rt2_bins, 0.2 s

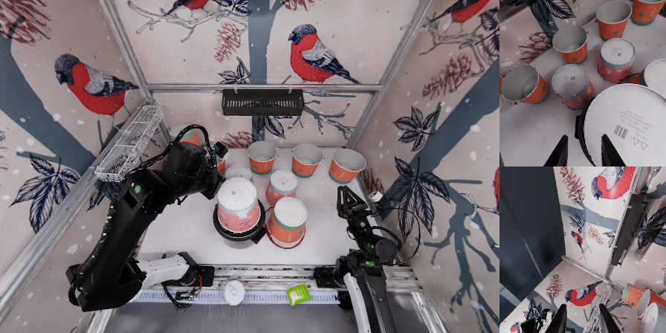R 194 -252 335, 80 35 49, 53 -2 -85, 27. L 207 157 385, 64 -39 -66, -60 -79 -13, 27. Camera -152 55 849, 66 1 -75, 1 -100 0

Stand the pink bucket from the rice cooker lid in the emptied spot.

0 128 128 128 128 128 128 180 129 127 126 128 128 128 179
